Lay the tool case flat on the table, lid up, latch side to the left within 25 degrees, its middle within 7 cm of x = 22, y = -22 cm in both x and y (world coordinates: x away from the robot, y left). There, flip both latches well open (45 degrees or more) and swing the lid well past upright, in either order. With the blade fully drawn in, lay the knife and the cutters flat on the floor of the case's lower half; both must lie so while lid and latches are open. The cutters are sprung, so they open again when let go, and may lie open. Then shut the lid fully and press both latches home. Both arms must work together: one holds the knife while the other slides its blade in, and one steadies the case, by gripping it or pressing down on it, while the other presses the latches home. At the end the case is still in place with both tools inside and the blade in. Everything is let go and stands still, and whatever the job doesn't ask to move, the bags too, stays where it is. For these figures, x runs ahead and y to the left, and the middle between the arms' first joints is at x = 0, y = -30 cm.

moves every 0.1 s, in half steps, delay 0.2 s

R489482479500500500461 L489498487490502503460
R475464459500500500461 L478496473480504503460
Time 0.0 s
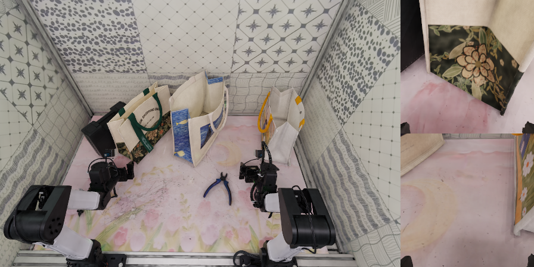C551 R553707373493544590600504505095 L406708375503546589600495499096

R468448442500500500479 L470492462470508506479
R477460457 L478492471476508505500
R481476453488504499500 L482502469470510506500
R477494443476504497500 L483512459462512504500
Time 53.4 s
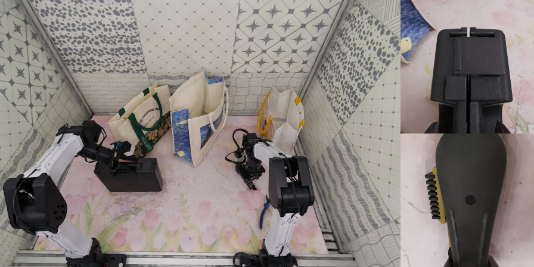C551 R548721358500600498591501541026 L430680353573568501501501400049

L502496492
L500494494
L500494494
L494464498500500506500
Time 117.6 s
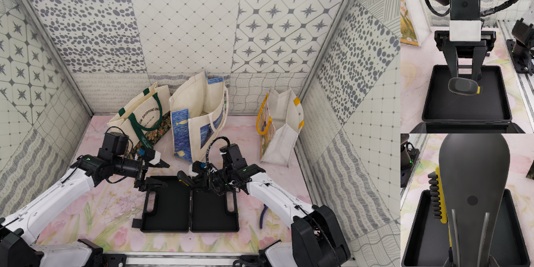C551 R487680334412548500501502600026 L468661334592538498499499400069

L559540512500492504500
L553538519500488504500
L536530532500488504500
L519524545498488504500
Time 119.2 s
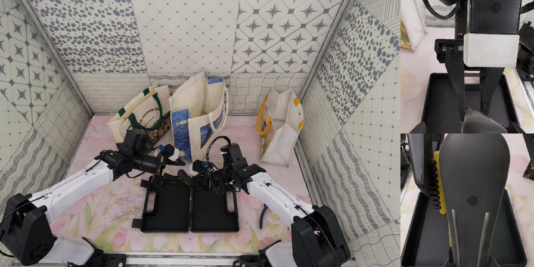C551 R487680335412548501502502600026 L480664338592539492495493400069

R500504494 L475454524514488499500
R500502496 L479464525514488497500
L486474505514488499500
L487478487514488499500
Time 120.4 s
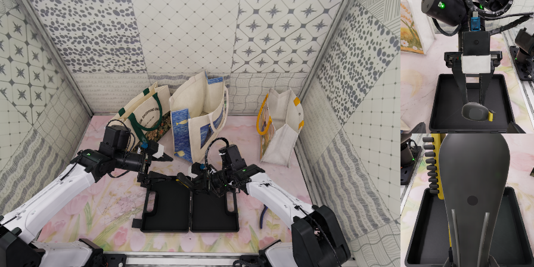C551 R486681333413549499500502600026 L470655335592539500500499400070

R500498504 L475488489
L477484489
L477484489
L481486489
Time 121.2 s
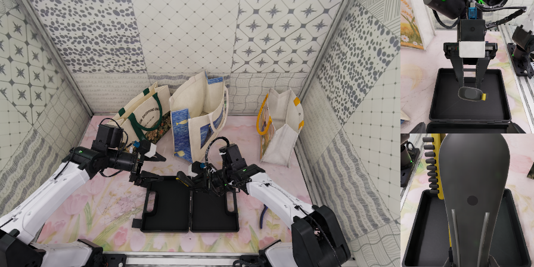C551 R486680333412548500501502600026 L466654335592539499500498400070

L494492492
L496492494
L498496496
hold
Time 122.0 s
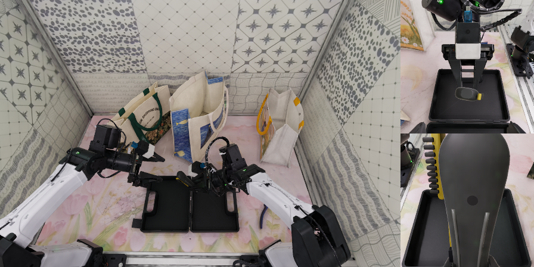C551 R486680333412548500501502600026 L465653334592539500500499400064

L462520500467470516485
L456524501461464520500
R492514506501500484490 L456530501457462523500
R483526513500500468490 L454534503455460523500
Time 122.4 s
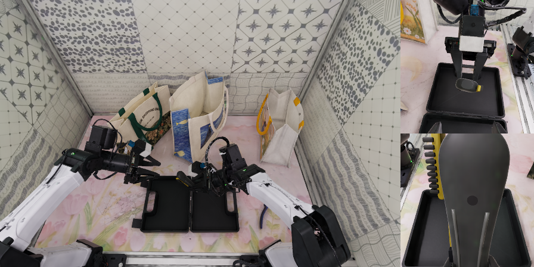C551 R486680333412548500501502600026 L461653333591542504509490401044

R475536522501502454490 L452534503455460523500
R475548524501504446490 L452532503455460525500
R483558521500506440490 L452530503455460525500
R489564523500506436490 L452532501455460525500
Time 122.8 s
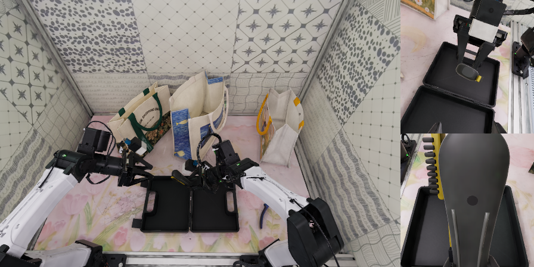C551 R481681336419559498500502600026 L454656333585551510527472408044

R491564523502506436490 L450534501455460525500
R493562522502506436490 L448536499453460525500
R497560522502506434490 L448534499455460525500
R497558522502506434490 L450536499453460525500
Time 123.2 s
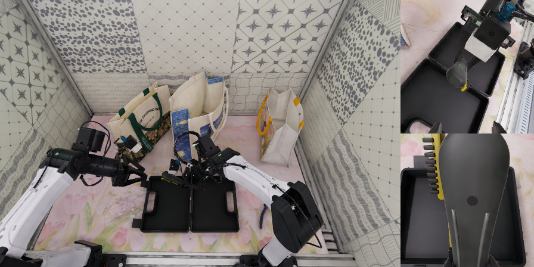C551 R476688339437578498500503600026 L448659333578561513545459421044

R499558522500506434490 L450540499451460525500
R503558518500506432490 L448540499451460525500
R507558516500508432490 L448540497452460527500
R509556513500506432490 L448538497452462527500
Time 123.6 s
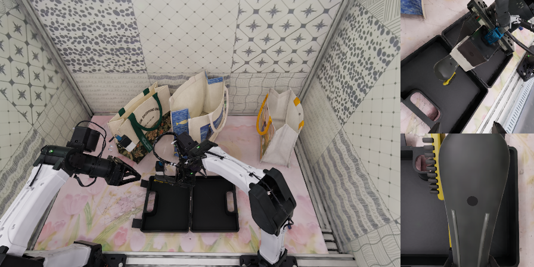C551 R471694344459591499501502600026 L441661333570570514562450440044

R511554511500506430490 L448538495452462527500
R515550511500506430490 L445538493451462525500
R524540503501504444490 L457532493463470520500
R540528492499504458490 L461530490465472520500
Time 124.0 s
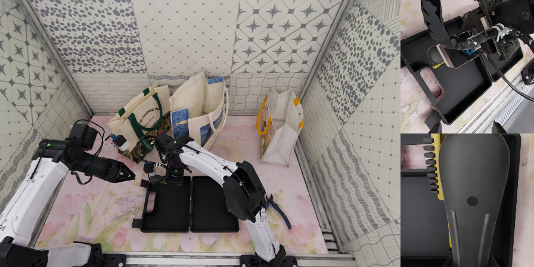C551 R465700348483599499503501600026 L434664334561578511575446462044

R547516485498502468490 L465528492467476520500
R538508492501502476490 L464526494467476520500
R528506496503500482490 L470524496473480516500
R522506499503500484490 L472522494475482516500
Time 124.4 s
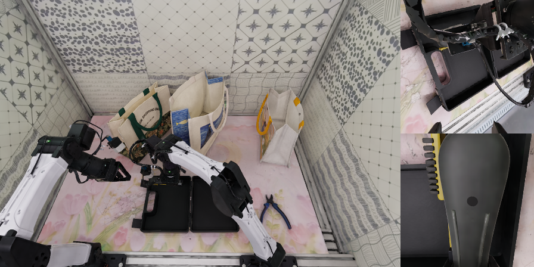C551 R467703347495600498505502600026 L430667334555583507582447479044

R520506499503500484490 L473522492477484515500
R516506497501498488490 L472522494475484516500
R510508497501498490490 L472524494475482516500
R508510496500498494490 L472522494475482516500
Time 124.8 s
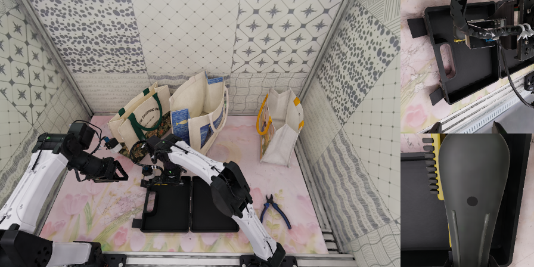C551 R469702348499600500505500600026 L427668333552585504585448488044

R504510496 L478520493479486513500
R500504498 L482516493483492511500
R500504498 L486516493487494511500
R500504498 L488514495489496509500
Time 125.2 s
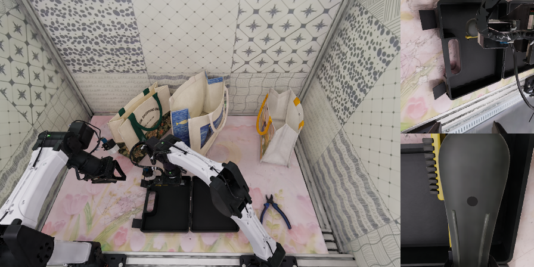C551 R469703347501600500504500600026 L426669333550586502586450495044

R500504498 L488514495489496509500
R500504498 L490514495491496509500
R500504498 L490512495493496508500
R500504498 L494508496494498506500
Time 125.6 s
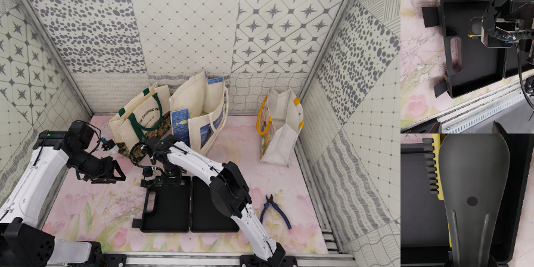C551 R469703347501600500504500600026 L425669333549587500587451497044

L496504496
hold
hold
hold
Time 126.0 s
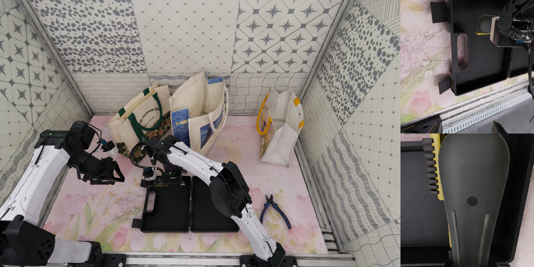C551 R470703347502600500504500600026 L424670333546589498589454499044

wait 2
R498510508
R499518516
R497530524
R498534528498502500490
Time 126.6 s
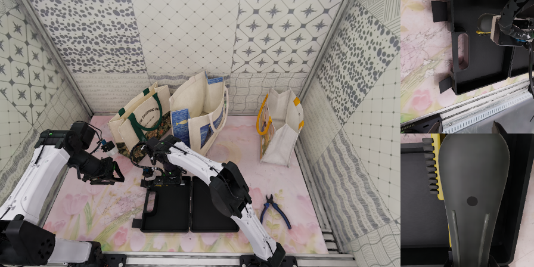C551 R469705348502600500504500600026 L424670333546589498589454499044

R495538524
R497534522
R495524518502500506490
R497522512
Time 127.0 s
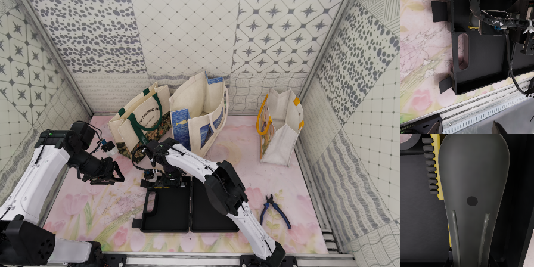C551 R469712350504600498505502600026 L424670333546589498589454499043

R499522510
R498520508
R500516508
R500514508
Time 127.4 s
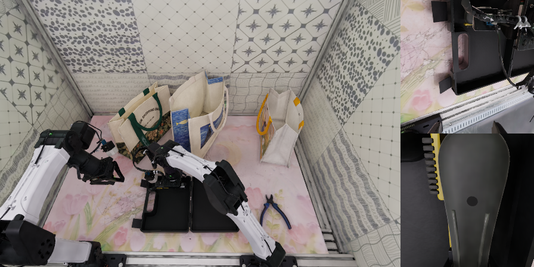C551 R469716350503600499504501600026 L424670333546589498589454499043

R500516508
R502518508
R502516508
R502510508
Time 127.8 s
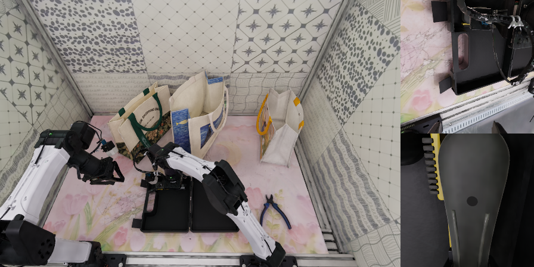C551 R468718350502600499504501600026 L424670333546589499589454499043

R502506508
R502502508
R502502506
R504502506
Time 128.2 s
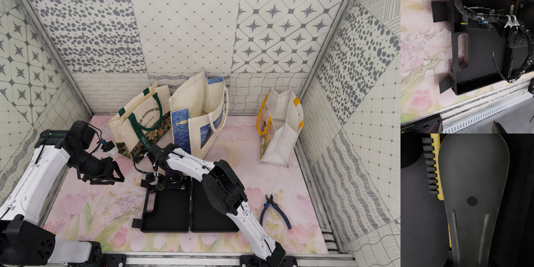C551 R468719350502600499504501600026 L424670333546589499589454499043

R504502506
R504500506
hold
hold
hold
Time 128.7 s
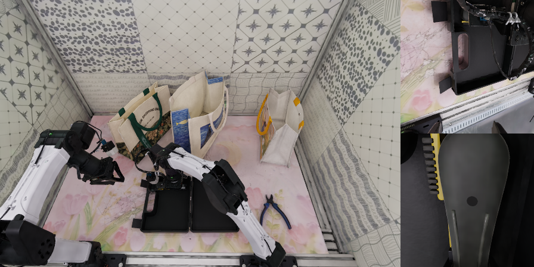C551 R469720351502600499505501600026 L424670333546589499589454499043

hold
R498498498500500500514
R498498498500500500512
R498498500500500500510
hold
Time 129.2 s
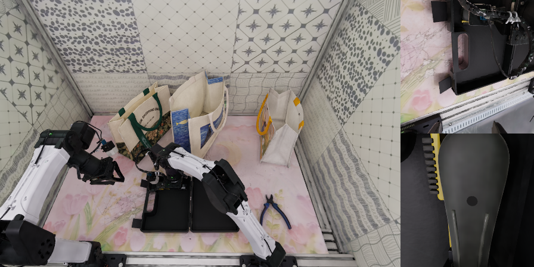C551 R469720351501600498504502600037 L424670333546589498589454499043

hold
hold
hold
hold
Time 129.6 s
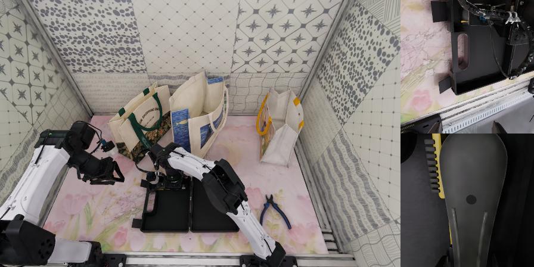C551 R469719351501600499504501600037 L424670333546589498589454499043

R502454500
R502408500
R523382491500512500500
R549382479498524498500
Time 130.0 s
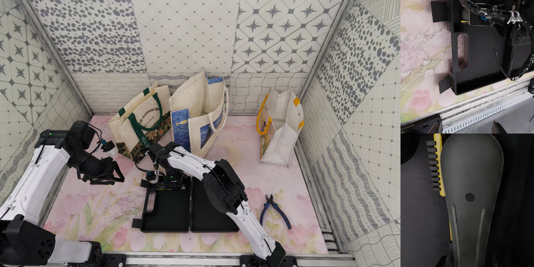C551 R468715352501600499504501600037 L424670333546589498589454499043

R586424459494536494500
R598442458498548496500
R578462467500540500500
R563470478506544504500
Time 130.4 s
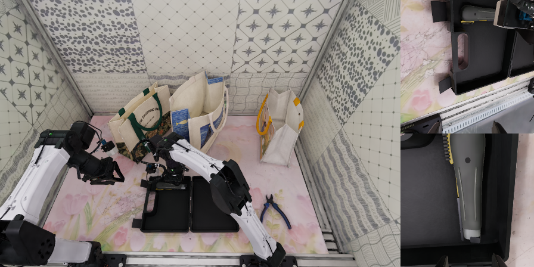C551 R477703348504600496516503599037 L424670333546589498589454499043

R559480482508546506500
R551484485506540506500
R557478488508542507500
R560476490511546509500
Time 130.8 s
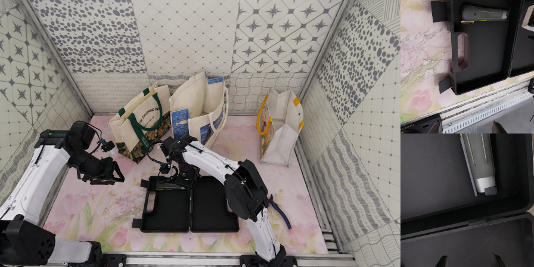C551 R488702342506600494535504594037 L424670333546589498589454499043

R553482487508538507500
R559480486510542505500
R563482488510544505500
R559486486508538506500
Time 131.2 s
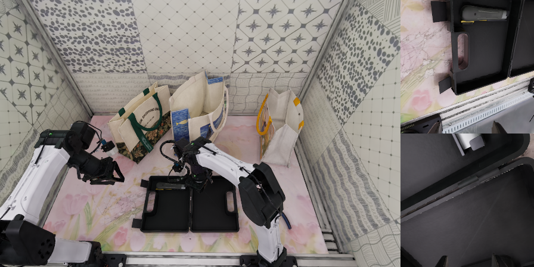C551 R497700340503600495552502586037 L424670333546589498589454499043

R568484492508540506500
R570486492510542505500
R568490490508538504500
R572488492508540504500
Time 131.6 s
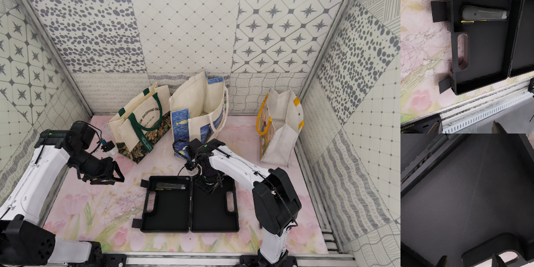C551 R508700337503600495567502574037 L424670333546589498589454499043

R576488495508540504500
R578490495508538504500
R582490495508538502500
R582492497508536502500
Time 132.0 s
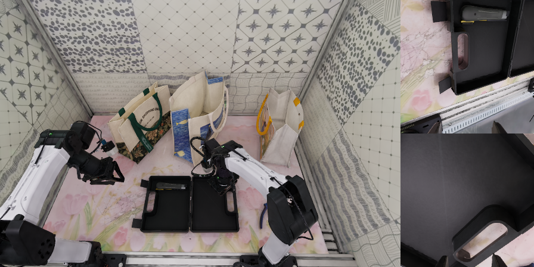C551 R521699336502600496581501559037 L424670333546589499589454499043

R586494497506536502500
R590496497506536502500
R588494497506534502500
R588494495506532500500
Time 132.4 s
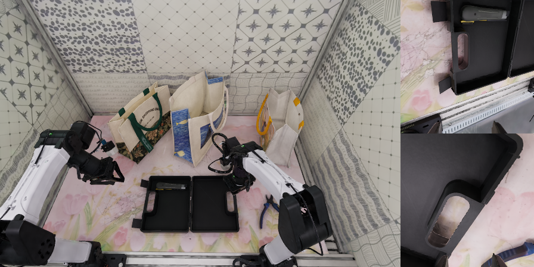C551 R536698336501600496592501539037 L424670333546589499589454499043

R588494495506530500500
R590496491504530500500
R583498489504528500500
R557498488504518500500
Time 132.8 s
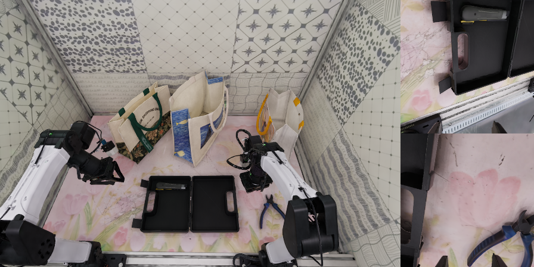C551 R549698337500600497598501522037 L424670333546589499589454499043

R545498489504512500500
R539496490504512500500
R539496490504512500500
R538496492504512498500
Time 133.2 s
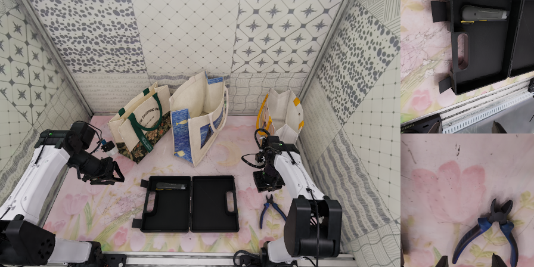C551 R559698336499600497599501510037 L424670333546589499589454499043

R530496492504508498500
R524496493504506498500
R522496495504506498500
R520496495504506498500
